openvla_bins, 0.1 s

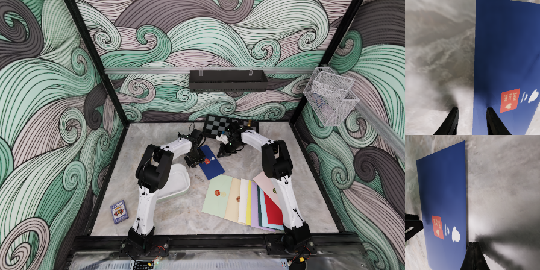R 96 121 1060, -60 55 58, 74 9 67, 0. L -23 162 1018, 21 54 82, 86 -50 11, 35. Camera 890, 0 -66 -75

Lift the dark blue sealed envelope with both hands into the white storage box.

128 128 128 128 128 128 0 128 128 128 128 128 128 97
